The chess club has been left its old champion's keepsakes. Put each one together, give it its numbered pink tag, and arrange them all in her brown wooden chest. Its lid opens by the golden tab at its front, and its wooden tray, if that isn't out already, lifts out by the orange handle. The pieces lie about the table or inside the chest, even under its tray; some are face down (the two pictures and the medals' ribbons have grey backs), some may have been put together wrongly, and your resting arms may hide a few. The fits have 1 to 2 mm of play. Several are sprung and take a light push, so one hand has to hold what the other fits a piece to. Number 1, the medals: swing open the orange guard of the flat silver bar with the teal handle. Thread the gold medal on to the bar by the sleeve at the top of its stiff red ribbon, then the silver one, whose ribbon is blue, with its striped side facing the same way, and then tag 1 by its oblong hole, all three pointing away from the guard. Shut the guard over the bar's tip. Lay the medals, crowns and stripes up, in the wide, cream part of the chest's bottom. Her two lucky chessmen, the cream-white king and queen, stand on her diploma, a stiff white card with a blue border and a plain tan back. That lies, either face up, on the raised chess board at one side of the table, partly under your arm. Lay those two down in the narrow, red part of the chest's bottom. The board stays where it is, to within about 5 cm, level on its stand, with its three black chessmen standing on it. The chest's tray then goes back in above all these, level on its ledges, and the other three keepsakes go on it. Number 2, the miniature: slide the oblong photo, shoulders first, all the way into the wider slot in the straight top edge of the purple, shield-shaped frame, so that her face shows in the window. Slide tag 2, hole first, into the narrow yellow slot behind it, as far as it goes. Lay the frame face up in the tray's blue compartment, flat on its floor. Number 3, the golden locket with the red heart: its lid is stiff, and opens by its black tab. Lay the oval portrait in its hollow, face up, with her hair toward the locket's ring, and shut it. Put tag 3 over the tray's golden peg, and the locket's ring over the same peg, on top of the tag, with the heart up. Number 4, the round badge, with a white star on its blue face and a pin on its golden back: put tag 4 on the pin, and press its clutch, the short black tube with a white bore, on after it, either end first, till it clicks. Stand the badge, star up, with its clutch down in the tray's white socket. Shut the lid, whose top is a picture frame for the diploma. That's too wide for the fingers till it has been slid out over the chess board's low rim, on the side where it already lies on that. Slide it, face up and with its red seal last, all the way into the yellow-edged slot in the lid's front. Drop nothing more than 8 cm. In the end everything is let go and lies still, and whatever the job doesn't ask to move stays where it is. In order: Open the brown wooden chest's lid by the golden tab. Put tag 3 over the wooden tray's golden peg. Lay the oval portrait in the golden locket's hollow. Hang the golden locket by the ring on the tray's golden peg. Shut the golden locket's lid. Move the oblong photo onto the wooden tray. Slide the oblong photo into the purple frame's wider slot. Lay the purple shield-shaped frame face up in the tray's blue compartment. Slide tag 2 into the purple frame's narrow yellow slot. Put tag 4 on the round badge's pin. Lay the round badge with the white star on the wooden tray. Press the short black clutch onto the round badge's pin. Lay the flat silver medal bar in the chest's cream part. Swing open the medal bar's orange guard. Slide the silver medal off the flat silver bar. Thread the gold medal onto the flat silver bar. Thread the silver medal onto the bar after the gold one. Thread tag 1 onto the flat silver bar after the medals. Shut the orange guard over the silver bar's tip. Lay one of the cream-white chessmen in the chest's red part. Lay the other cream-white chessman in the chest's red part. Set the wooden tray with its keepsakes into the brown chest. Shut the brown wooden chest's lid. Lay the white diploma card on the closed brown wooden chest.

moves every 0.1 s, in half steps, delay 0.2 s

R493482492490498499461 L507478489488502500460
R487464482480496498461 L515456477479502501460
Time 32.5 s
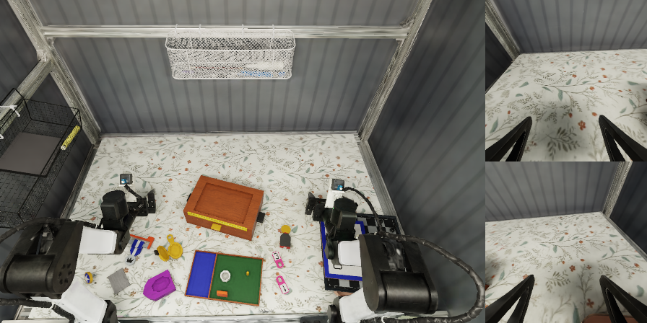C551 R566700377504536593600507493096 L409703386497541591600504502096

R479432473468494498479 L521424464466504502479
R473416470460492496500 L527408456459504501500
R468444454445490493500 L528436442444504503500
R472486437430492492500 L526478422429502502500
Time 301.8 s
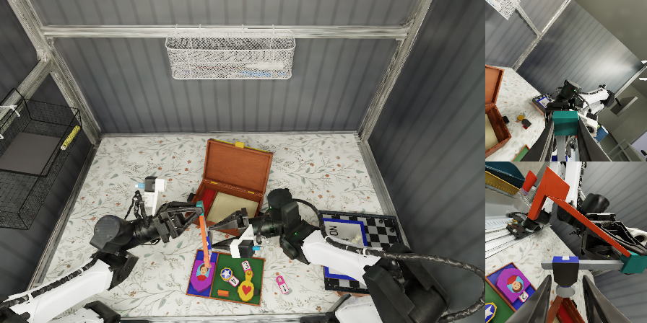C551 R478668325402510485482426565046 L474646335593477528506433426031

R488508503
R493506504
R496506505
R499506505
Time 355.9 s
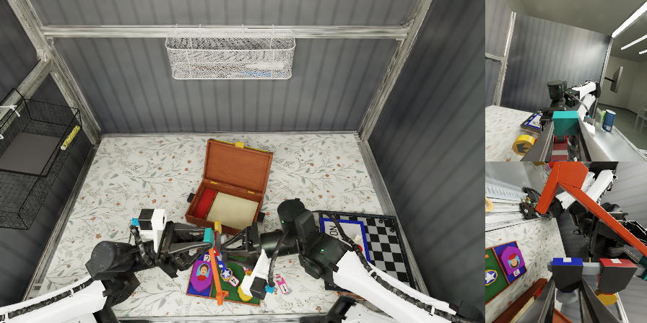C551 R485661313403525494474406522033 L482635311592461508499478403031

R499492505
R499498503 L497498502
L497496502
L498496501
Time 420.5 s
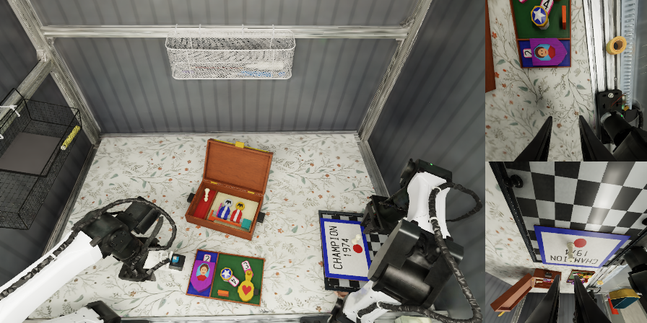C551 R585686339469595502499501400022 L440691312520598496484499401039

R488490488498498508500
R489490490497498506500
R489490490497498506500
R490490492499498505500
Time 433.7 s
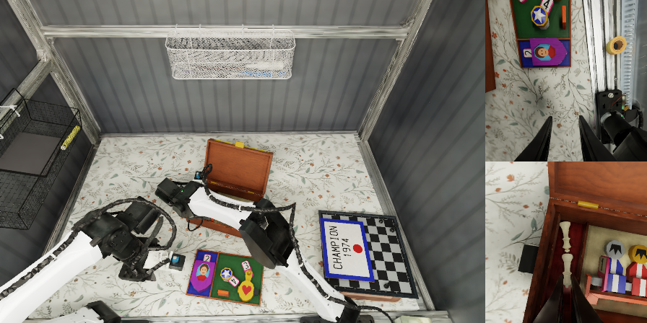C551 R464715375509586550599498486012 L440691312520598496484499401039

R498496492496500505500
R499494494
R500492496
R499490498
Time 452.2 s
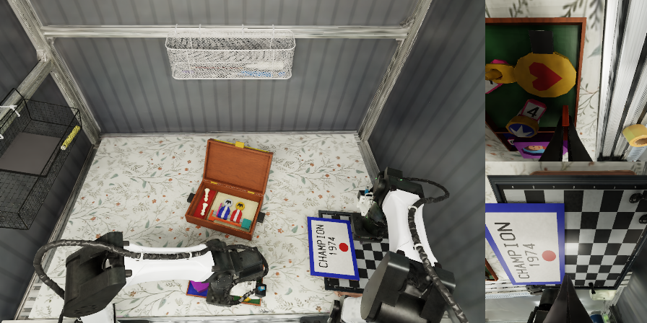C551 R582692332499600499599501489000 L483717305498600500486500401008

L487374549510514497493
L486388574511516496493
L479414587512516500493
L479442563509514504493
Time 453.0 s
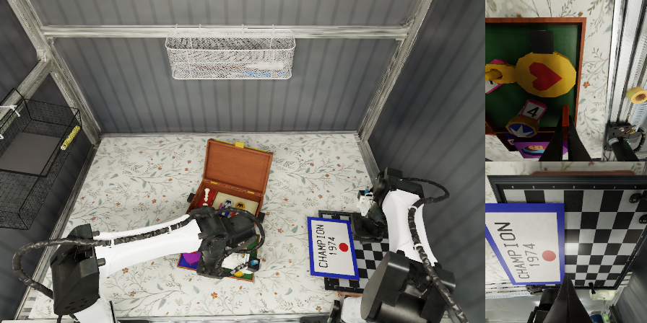C551 R582692332499600499599501489000 L478698319496600503479502402008

L499476580509514499493
L500478582509516499493
L502478594509514499493
L504478581510512497493
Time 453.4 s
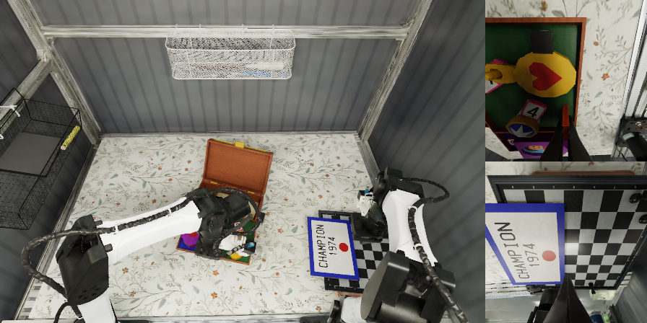C551 R582692332499600499599501489000 L477697331495600505477503403008

L501480583511512498493
L501480583508514498493
L505480595510512497493
L502482582510510497493
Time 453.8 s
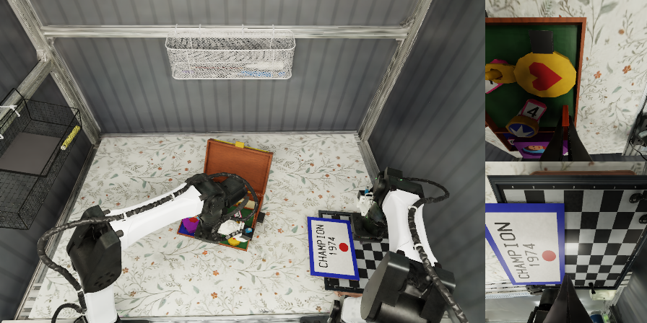C551 R582692332499600499599501489000 L476698343495600506474504403008

L501482572508510498493
L503480561508512498493
L505478560508510498493
L502480555508508498493
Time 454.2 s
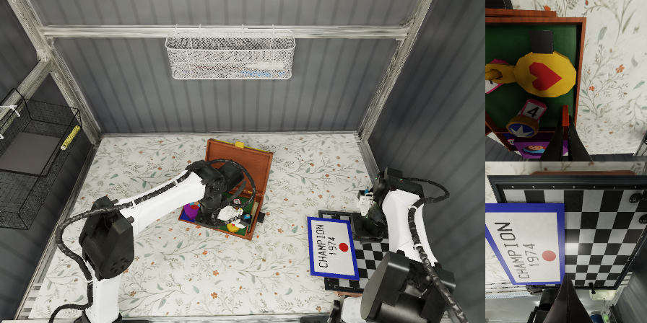C551 R582692332499600499599501489000 L475699353495600507472505404008

L501478548508506498493
L503478540508506498493
L504478537508506498493
L503478536508506498493
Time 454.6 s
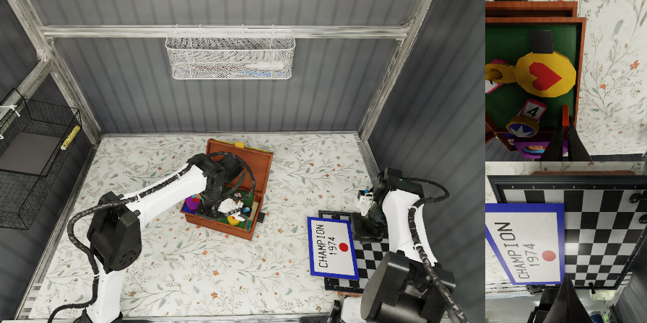C551 R582692332499600499599501489000 L475699359495600507471506404008

L503478536508506498493
L501478537508504498493
L503478533508504498493
L504478526508504498493
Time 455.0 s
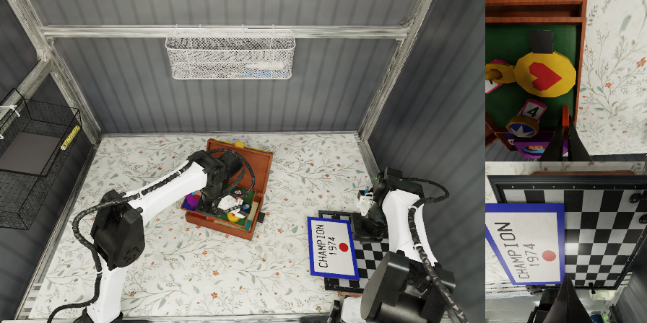C551 R582692332499600499599501489000 L475699362495600507470506405008

L503478521508504498493
L504478519508504498493
L504478519508504498493
L504478519508504498493
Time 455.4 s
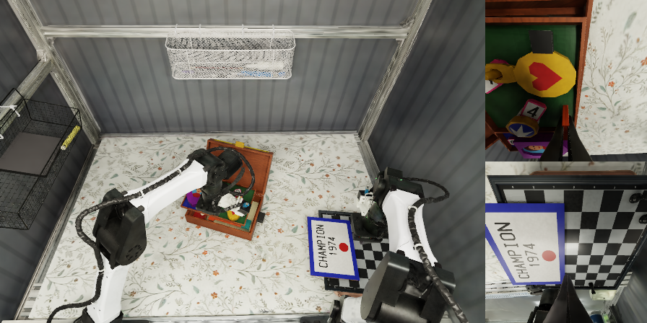C551 R582692332499600499599501489000 L475699363495600508470506405008

L503480517507502496493
L500488512
L500494507
L500494504
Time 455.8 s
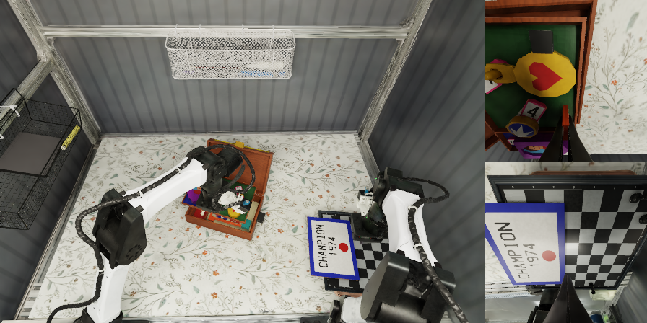C551 R582692332499600499599501489000 L475697364496599510469508405008

L504494502
L503496501
L503496501
hold
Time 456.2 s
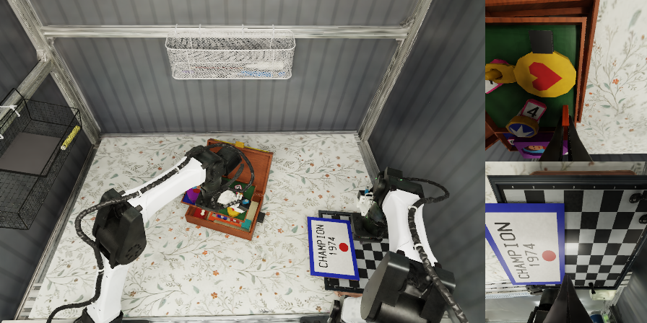C551 R582692332499600499599501489000 L475697365496599510468509406008

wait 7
L509508492503500501493
L515518486505498501493
L515528482506498503493
L515536477506496503493
L509530483505496501493
L505522492506496499493
L500518500506496499493
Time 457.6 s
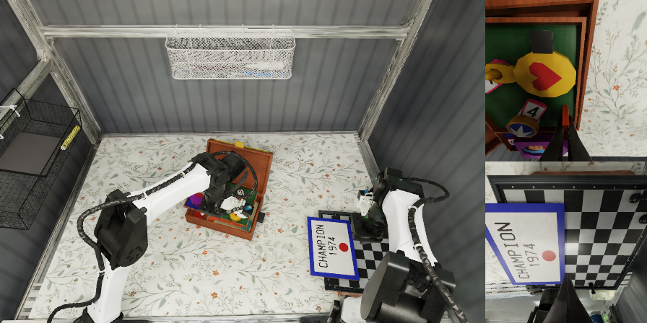C551 R582692332499600499599501489000 L477703362494599511468509406008

L497520499506496499493
L499514498504496500493
L500510496
L509500495
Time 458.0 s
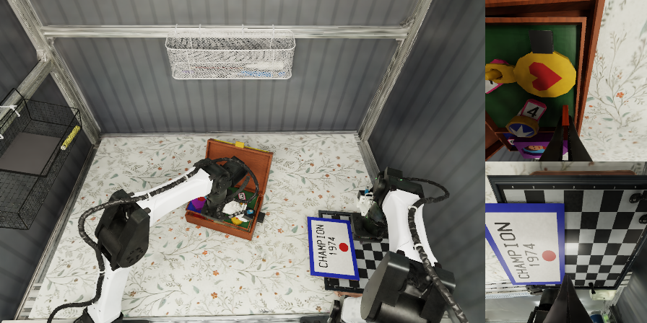C551 R582692332499600499599501489000 L477706362495599512469510406008

L513500490
L514498489
L517498490
L510500494
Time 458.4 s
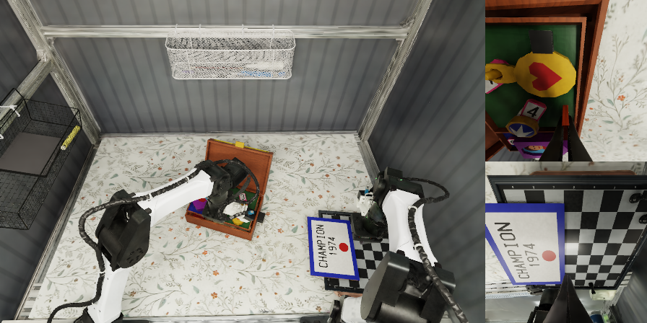C551 R582692332499600499599501489000 L479706362495599513469511406008

L505504497500498500493
L502512496498498497493
L502514496498498492493
L501520497496500489493
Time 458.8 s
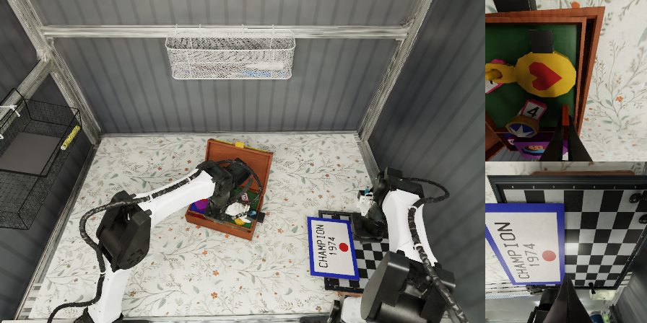C551 R582692332499600499599501489000 L480705362495599514469512406008

L501522495495502484493
L500512488496502486493
L497504483498502489493
L493500481499502494493
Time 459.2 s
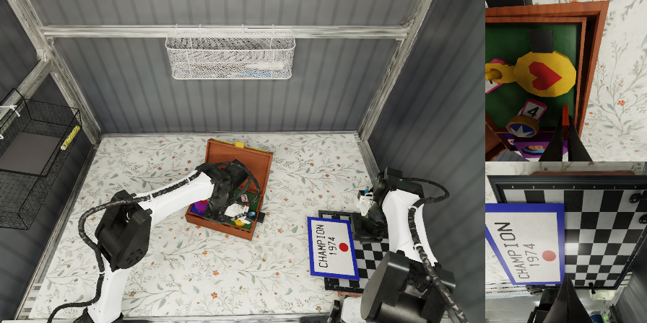C551 R582692332499600499599501489000 L480708361499599513470512405008

L489498478
L491496485
L492496486
L493498488495500499493
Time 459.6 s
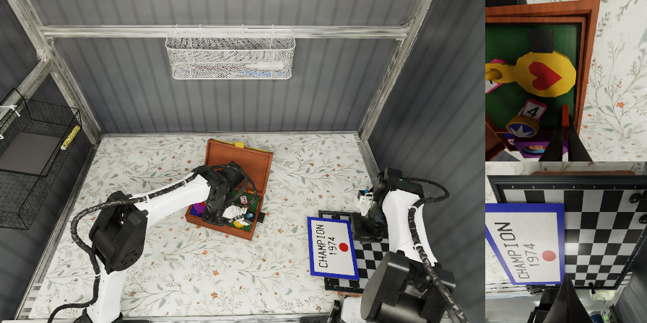C551 R582692332499600499599501489000 L479708360501599514469513406008

L492500486491500501493
L493500488488500503493
L495500491485500502493
L496504493481500504493
L496518493478500506493
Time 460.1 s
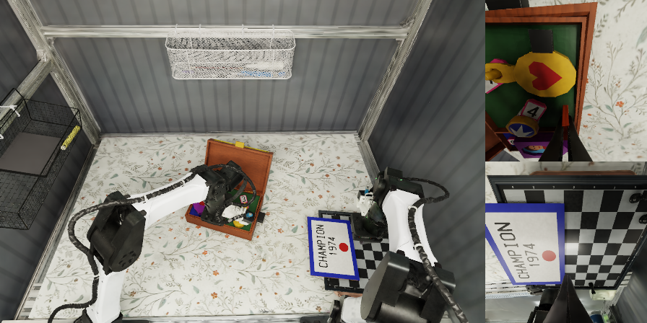C551 R582692332499600499599501489000 L479707360502599512470512405008

L494530494477502509493
L493534492478502511493
L494530494482502508493
L498528497487502505493
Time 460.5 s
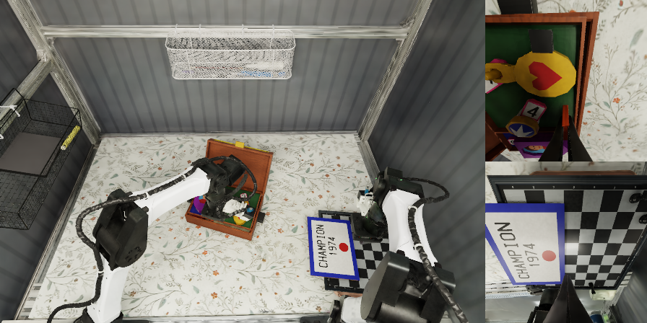C551 R582692332499600499599501489000 L479707361501600506470506405008

L498524497490502503493
L498526497490502503493
L498526497491502505493
L498526497493502504493
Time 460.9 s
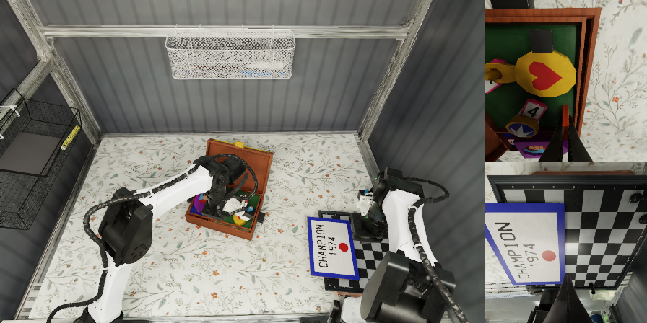C551 R582692332499600499599501489000 L479707362500600504470504405008

L497528495493502504493
L497528495493502504493
L498528497493502504493
L498526497493500504493
L497526495493500504493
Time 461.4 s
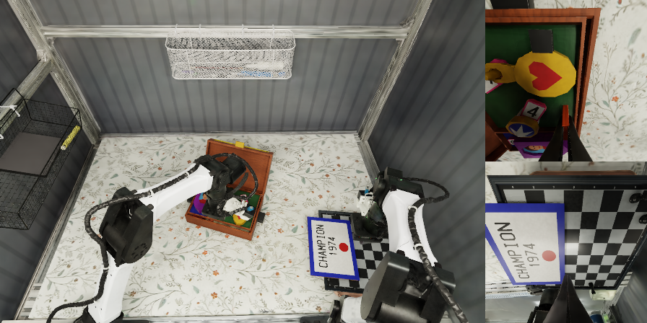C551 R582692332499600499599501489000 L479707362500600503470503405008

L496528493493500504493
L496528493493500504493
L496520493493500504493
L496514493493500504493
L496504493495500503493
L497494495
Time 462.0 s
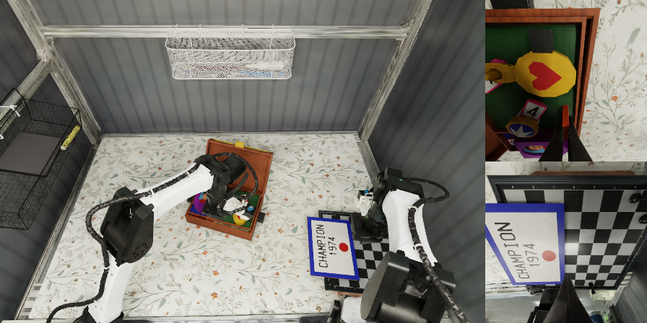C551 R582692332499600499599501489000 L479706362499600503470502405008

L497486495
L497476495
L481450511509500504493
L467426527523500507493
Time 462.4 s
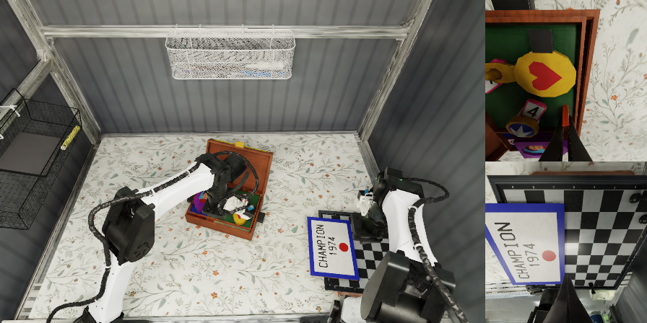C551 R582692332499600499599501489000 L479706362499600502469501405008

L468434524522498506493
L472440516519498505493
L485444509516500500493
L490448503513500499493
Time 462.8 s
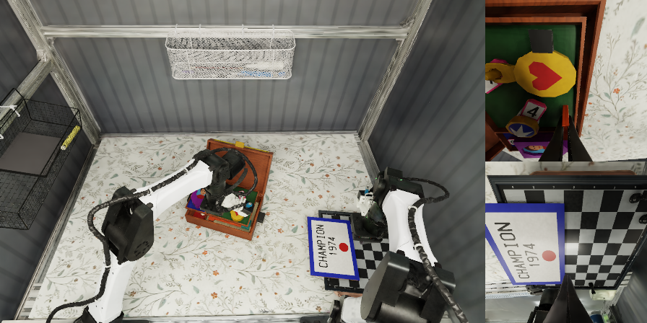C551 R582692332499600499599501489000 L477703365496600505470504405008

L492452502512500497493
L494452501511500498493
L496458500510500497493
L497472499506500499493
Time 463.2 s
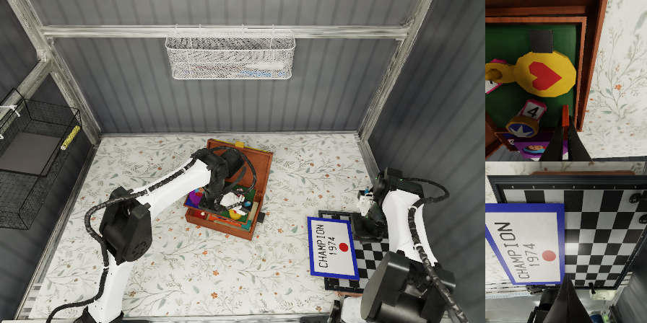C551 R582692332499600499599501489000 L476700365496600508469507405008

L500490500
hold
L501506502
L501506502
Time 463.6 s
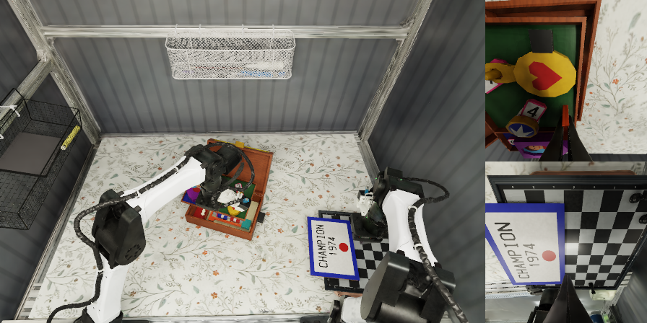C551 R582692332499600499599501489000 L475696365496599511469510405008

L503506501
L503506501
L503506501
L501506502
L501506502
L501506502
L502506499
L502506499
L500506500
L500506500
L500506500
L500506500
L500504500
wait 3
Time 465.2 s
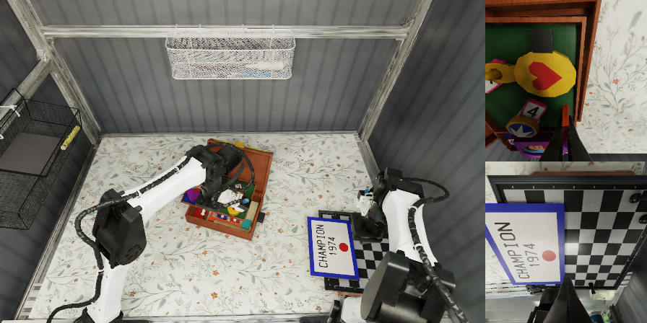C551 R582692332499600499599501489000 L475696365496599511469509405008

hold
L508510493503500501493
L515522486504500500493
L515532482505498501493
L515536477505498501493
L511528487507496500493
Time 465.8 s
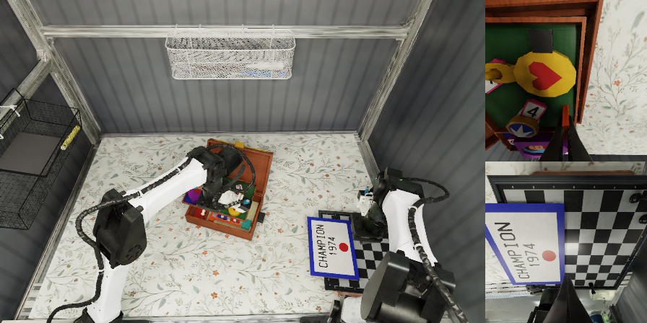C551 R582692332499600499599501489000 L476699364495599511469509406008

L505522497508496498493
L499518503508496498493
L497518502506496499493
L498512501506496499493
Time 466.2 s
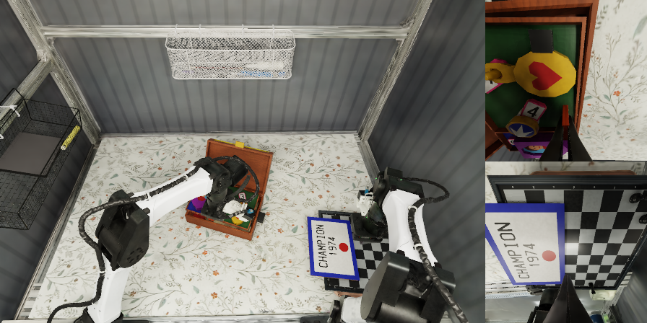C551 R582692332499600499599501489000 L478705362495599512468509406008

L502506499504496500493
L507500496
L513498495
L518498494
